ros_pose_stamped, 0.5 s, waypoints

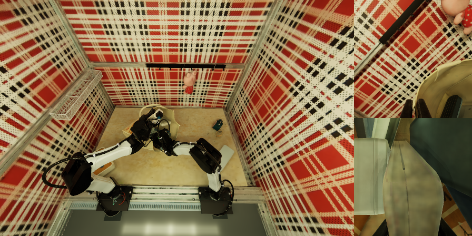R 328 124 115, 49 75 -44, -28 -34 -90, 45. L 397 87 338, 99 -14 7, -5 -71 -71, 5. Camera -121 -65 895, 64 0 -77, 1 -100 1
right_pose: {position: {x: 0.3283, y: 0.1239, z: 0.1148}, orientation: {x: -0.806, y: 0.263, z: -0.138, w: 0.513}}
right_gripper: {position: 0.0451}
left_pose: {position: {x: 0.3969, y: 0.0866, z: 0.3378}, orientation: {x: -0.610, y: 0.305, z: -0.694, w: 0.232}}
left_gripper: {position: 0.0046}

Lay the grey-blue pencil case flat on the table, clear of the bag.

right_pose: {position: {x: 0.3294, y: 0.1280, z: 0.1214}, orientation: {x: -0.797, y: 0.260, z: -0.144, w: 0.525}}
right_gripper: {position: 0.0383}
left_pose: {position: {x: 0.3949, y: 0.0800, z: 0.3305}, orientation: {x: -0.611, y: 0.317, z: -0.690, w: 0.224}}
left_gripper: {position: 0.0000}
